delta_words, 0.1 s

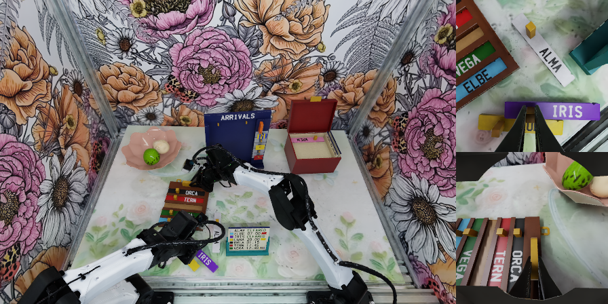R -125 853 560, -77 63 7, 10 0 100, 10. L -104 851 310, 29 90 33, 75 0 -66, 11. Camera 887, 1 76 65, 100 -2 0

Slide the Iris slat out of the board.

R close 10 L right 5 down 6 away 6 tipaway 2 tipright 1 close 11
